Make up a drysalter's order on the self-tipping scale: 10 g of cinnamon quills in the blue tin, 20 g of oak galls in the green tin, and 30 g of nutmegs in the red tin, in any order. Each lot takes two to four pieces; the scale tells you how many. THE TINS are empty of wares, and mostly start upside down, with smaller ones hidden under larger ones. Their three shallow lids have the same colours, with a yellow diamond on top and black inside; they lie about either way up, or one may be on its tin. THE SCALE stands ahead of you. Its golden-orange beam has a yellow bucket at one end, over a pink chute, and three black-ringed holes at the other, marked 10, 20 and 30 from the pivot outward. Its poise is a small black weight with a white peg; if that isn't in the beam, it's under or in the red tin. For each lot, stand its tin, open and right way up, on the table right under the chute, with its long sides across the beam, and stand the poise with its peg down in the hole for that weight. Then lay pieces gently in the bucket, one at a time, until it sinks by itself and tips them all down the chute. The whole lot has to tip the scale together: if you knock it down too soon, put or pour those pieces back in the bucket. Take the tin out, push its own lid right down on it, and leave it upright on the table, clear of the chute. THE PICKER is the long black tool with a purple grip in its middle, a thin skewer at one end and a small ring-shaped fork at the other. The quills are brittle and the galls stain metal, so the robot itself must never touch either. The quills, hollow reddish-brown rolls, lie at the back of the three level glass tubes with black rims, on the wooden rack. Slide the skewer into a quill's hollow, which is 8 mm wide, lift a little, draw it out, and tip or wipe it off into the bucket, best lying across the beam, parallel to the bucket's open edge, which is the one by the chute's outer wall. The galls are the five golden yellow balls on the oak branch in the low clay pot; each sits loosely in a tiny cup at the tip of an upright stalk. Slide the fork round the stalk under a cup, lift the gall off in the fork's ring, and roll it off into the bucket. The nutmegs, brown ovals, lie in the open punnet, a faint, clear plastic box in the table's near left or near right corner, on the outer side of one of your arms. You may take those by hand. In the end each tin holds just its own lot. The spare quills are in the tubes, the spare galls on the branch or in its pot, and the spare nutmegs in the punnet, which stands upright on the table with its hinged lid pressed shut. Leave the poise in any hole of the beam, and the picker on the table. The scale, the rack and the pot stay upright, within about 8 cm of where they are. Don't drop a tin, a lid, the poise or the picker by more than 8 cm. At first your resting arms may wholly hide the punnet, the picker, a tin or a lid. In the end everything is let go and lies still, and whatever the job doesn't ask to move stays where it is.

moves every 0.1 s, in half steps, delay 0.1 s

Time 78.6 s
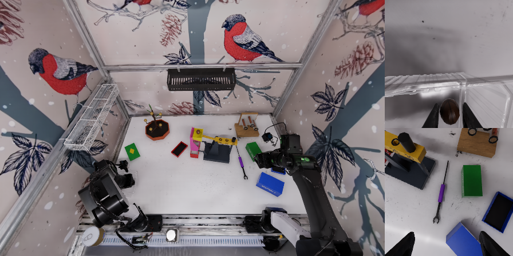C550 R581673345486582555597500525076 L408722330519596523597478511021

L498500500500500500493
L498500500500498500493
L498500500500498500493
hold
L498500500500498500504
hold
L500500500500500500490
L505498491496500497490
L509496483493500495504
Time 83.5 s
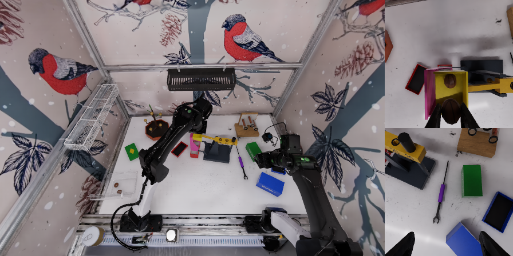C550 R581673345486582555597500525076 L503667383508590543598500482020

L503498505
L503498505
L501498504
hold
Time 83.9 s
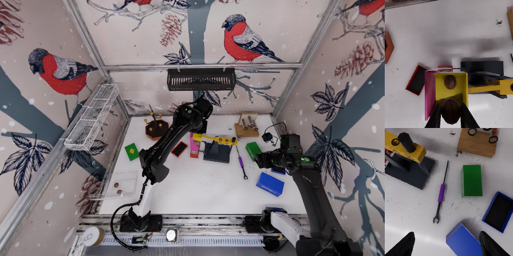C550 R581673345486582555597500525076 L503667384508590544598500482020

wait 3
L500502498498500500500
L498506498496500499500
L495522493488500500500
L491540491482498501500
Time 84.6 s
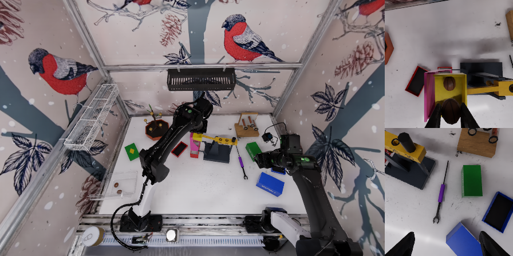C550 R581673345486582555597500525076 L504667384508589544598500482020

L490556486475498502500
L490564482471500504500
L486558484473500504500
L486552486475498504500
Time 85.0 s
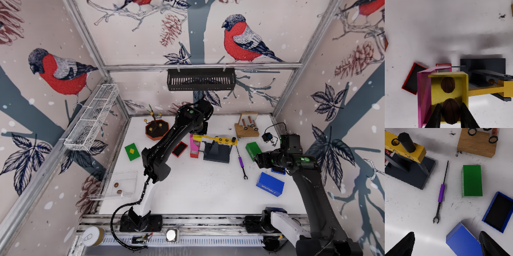C550 R581673345486582555597500525076 L504674384507593537598500483020

L488534486484500502500
L492518487488500500500
L492508489492500499500
L493502491494500499500
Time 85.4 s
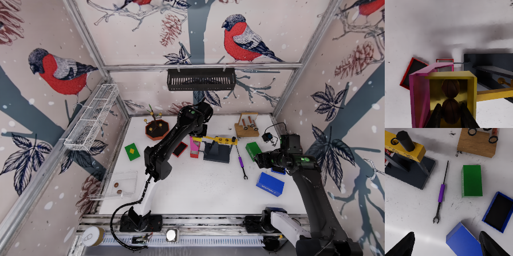C550 R581673345486582555597500525076 L503678383505594532598501483020

L491500493494500499514
L491500493496498499507
L495488495502500500500
L500476498508500499500
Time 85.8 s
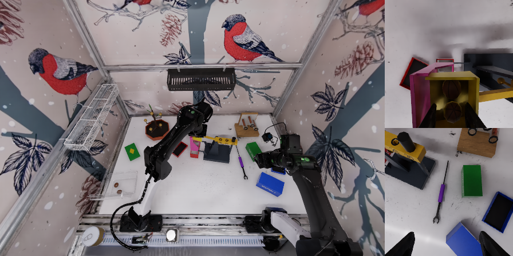C550 R581673345486582555597500525076 L503678383505595532599500483028

L504450501517500496500
L501428506525500496500
L502422502525500496500
L502420498523500493500
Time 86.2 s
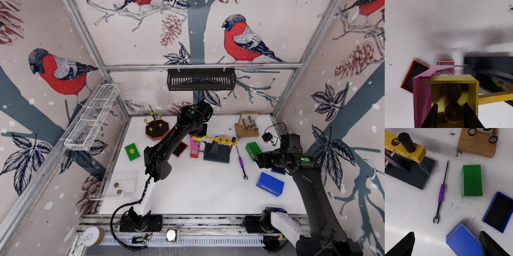C550 R581673345486582555597500525076 L503676385505593537599501483028

L501434496517500494500
L497450495513500496500
L495462495508500497500
L493466493507500497500
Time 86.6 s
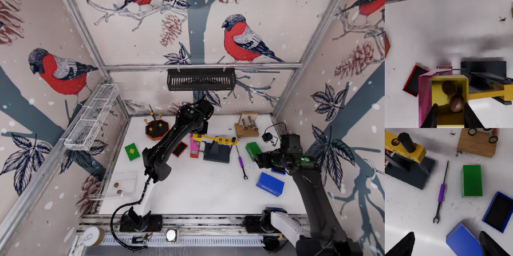C550 R581673345486582555597500525076 L504671385507591541599501483028

L495466493507500497500
L495468493507500497500
L495470493507500497500
L497478493
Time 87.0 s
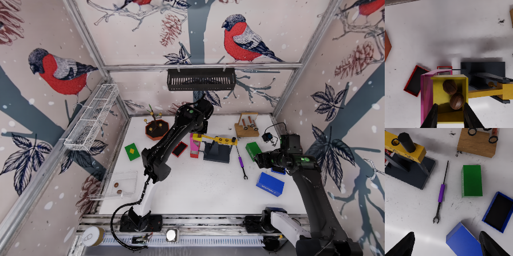C550 R581673345486582555597500525076 L504668385508590543599500483027

L499494496
L500510500
L502518502
L502514502
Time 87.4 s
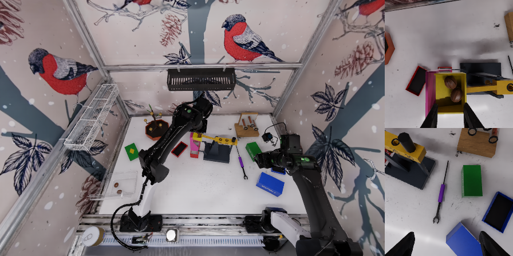C550 R581673345486582555597500525076 L503666384509589545599499483027

L502512502
L502512502
L502508502
L502508502
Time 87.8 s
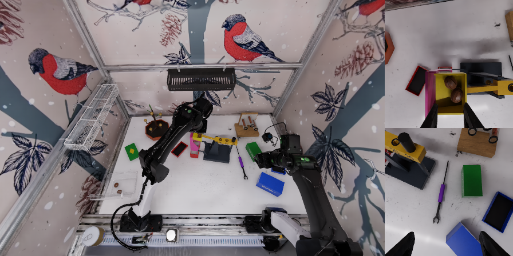C550 R581673345486582555597500525076 L503666384508589545599499483027

L502508502
L502508502
L502508502
L502508502
L500504500
L500500500
hold
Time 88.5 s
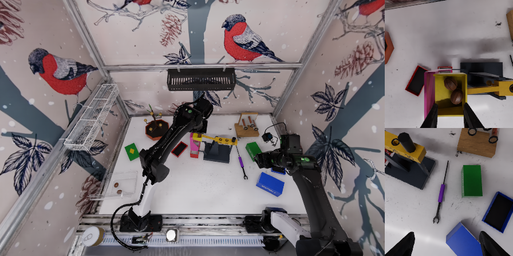C550 R581673345486582555597500525076 L504667384508589544599500483027

hold
L499496504502500498500
L497494510504502499500
L477488505506504499500
L456480498508506499500
L425466477512506500507
L405436470519506497507
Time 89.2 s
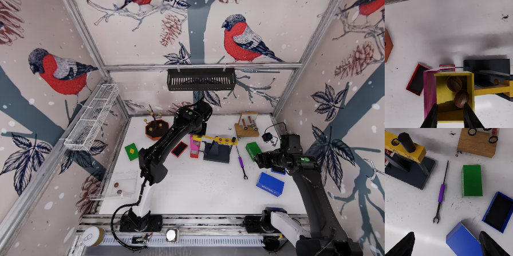C550 R581673345486582555597500525076 L499673382505591541598504481030

L391430458525506496500
L390440454525508496500
L381468446524508500500
L375484445522508501500
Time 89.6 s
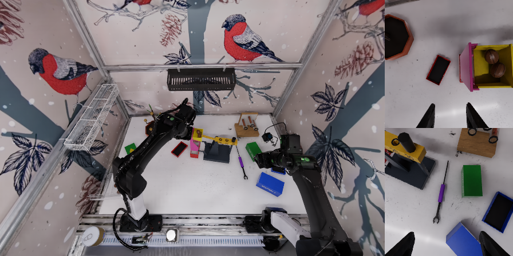C550 R581673345486582555597500525076 L479667373504588548598505481034

L371500443522510501500
L373506441524512500500
L377516440524518500500
L383524442526520500500
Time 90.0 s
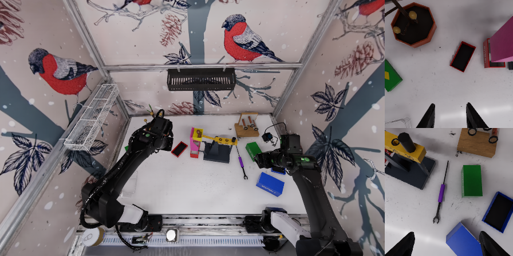C550 R581673345486582555597500525076 L454673361501585553598509482034

L385528447528524502500
L388532451530526504500
L391526458531526509500
L396520463532526513500
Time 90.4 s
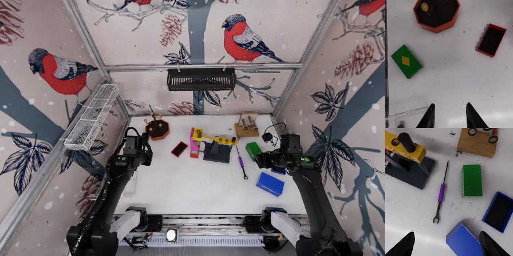C550 R581673345486582555597500525076 L430682350499580560598513484034

L400512467528524518500
L398508467523522522500
L395512460511514524500
L392522450499506522500
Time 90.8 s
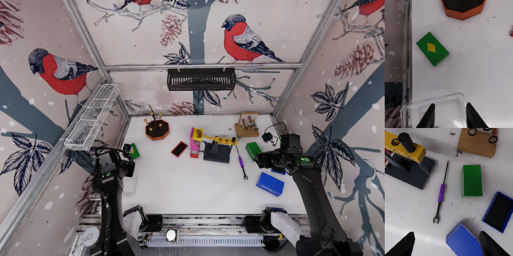C550 R581673345486582555597500525076 L407687341489576564597522490034

L407538442480498515500
L421552434467492507500
L447562434451490501500
L460560431443488500500
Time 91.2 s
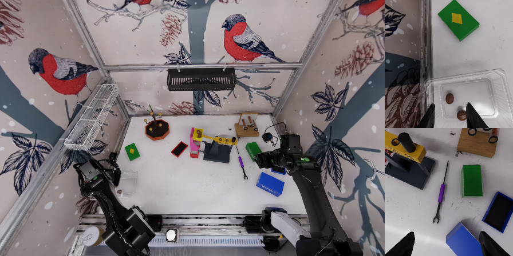C550 R581673345486582555597500525076 L392697331483586548597523494034

L475540448449492503500
L486528460457496502500
L495514477471500502500
L502506488482502501500
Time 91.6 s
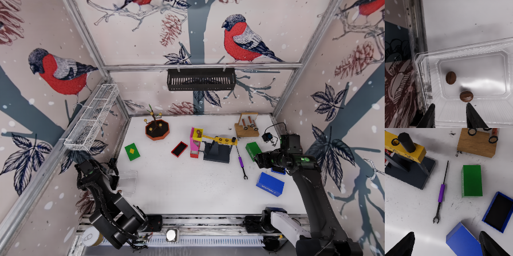C550 R581673345486582555597500525076 L389705324482595524598520492034

L502494498494502501500
L504490503
L503486505
L503486505
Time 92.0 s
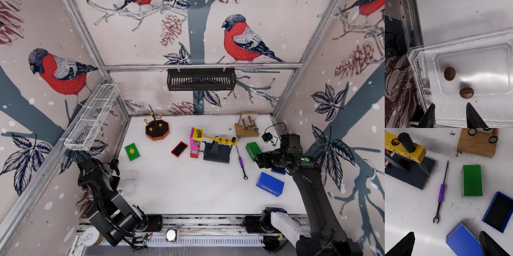C550 R581673345486582555597500525076 L389706323482596520597521491034

L503486505
L503488505
L505488505
L505488505
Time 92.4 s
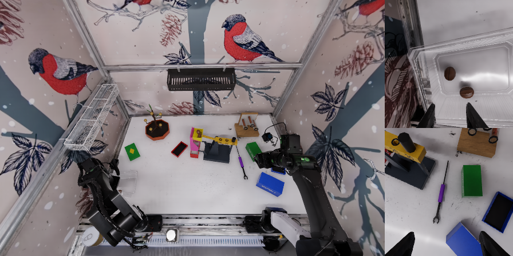C550 R581673345486582555597500525076 L389705323481596520597521491034

L505490505
L503492505
L504496503
L504498503
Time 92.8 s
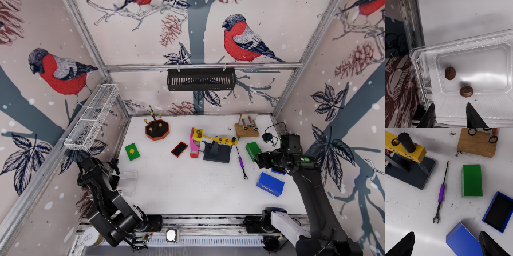C550 R581673345486582555597500525076 L389704323481596521597521491034

hold
hold
hold
hold
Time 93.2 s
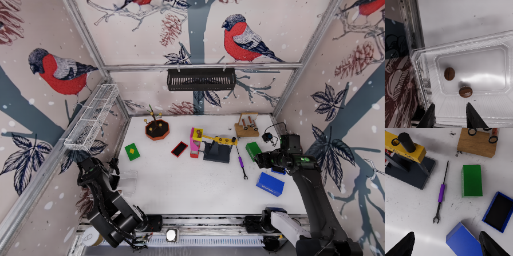C550 R581673345486582555597500525076 L389704324482596522597521491034

L493502505502502502500
L488502512505500505500
L478518523507502507500
L473536532509502509500
L475562531505502505500
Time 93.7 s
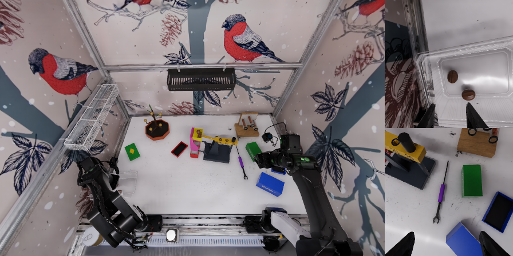C550 R581673345486582555597500525076 L387704326479595525597524491034

L480578523
L485574518500500502500
L488566514500500502500
L493554509500500500500
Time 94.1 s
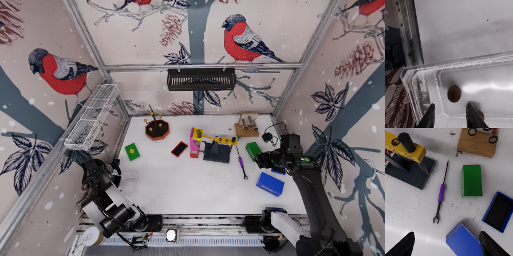C550 R581673345486582555597500525076 L386716329481595524597522490034

L496548501498500500500
L501536496496500497500
L503528492
L503520492
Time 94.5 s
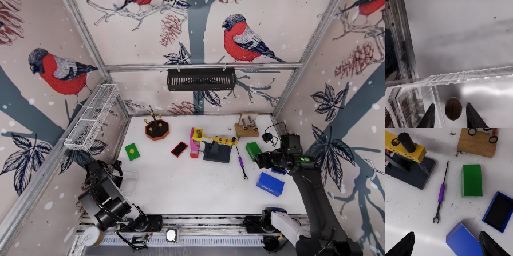C550 R581673345486582555597500525076 L386720329481595524597521490034

L505518491
L505518491
L505518491
L505518491
L505518491
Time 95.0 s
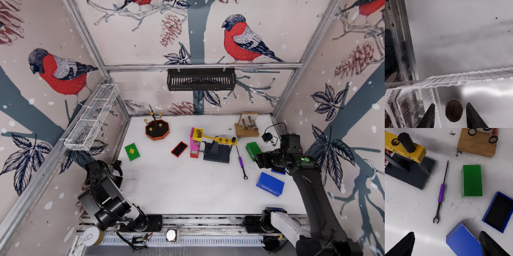C550 R581673345486582555597500525076 L386720330481595524597522490034

L505516491
L503508494
hold
hold
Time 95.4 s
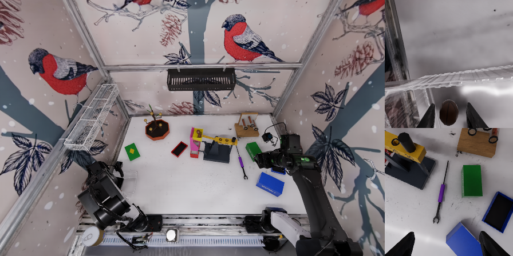C550 R581673345486582555597500525076 L386722329482596523597520489034

hold
L498500500498500500480
L500500500498500500480
L500500500498500500488
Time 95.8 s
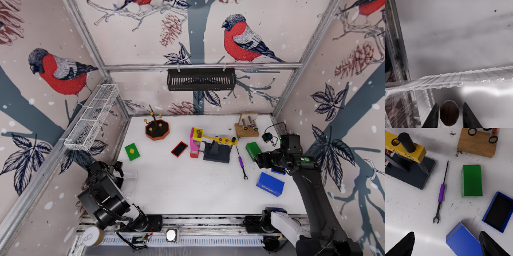C550 R581673345486582555597500525076 L386722329482596523597520489020

L498500498498500500493
L498500498498498500494
L498500498498500500494
L498500500498500500504
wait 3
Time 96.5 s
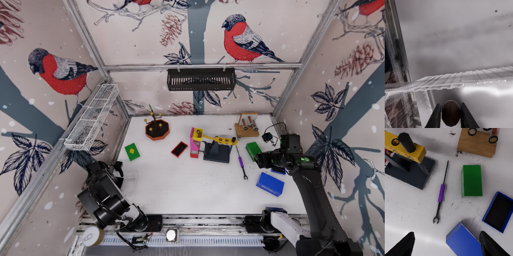C550 R581673345486582555597500525076 L386722329483596522597520489020

hold
L507500491496500497500
L514500484493500495500
L524478471491500491500
L534456459490500488500
L533424466497500492500
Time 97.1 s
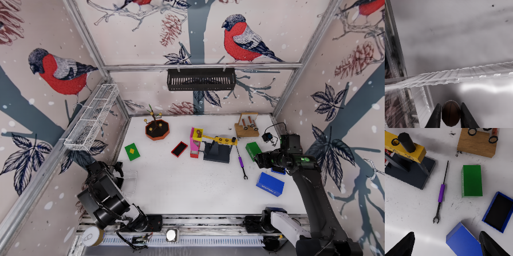C550 R581673345486582555597500525076 L389721326487598518598515489020

L525400483507502497500
L514394514526504500500
L511398536544506500500
L516402555563508501500
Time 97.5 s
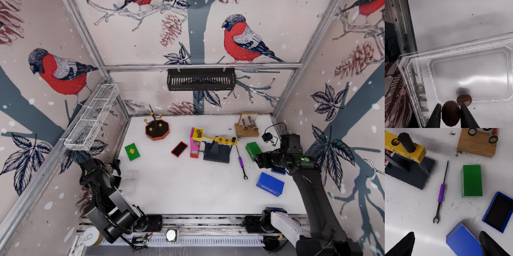C550 R581673345486582555597500525076 L390706326484595526598519490020

L520398572576510503500
L537402576572510503500
L552412572567508500500
L576438562548502491500
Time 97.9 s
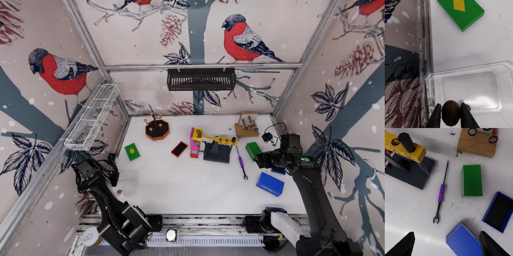C550 R581673345486582555597500525076 L393692333482582554597525495020

L591456558535498485500
L605468554519492481500
L606478546505486479500
L605476540497482481500
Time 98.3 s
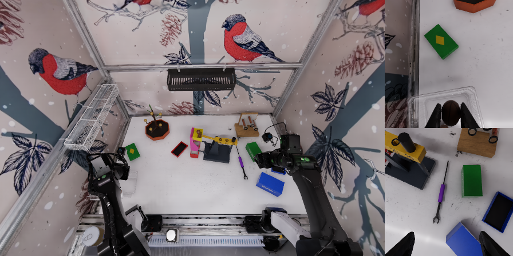C550 R581673345486582555597500525076 L412688342493578563598518490020

L600466537490478484500
L603442545491478491500
L608430550491480493500
L615424555493484495500
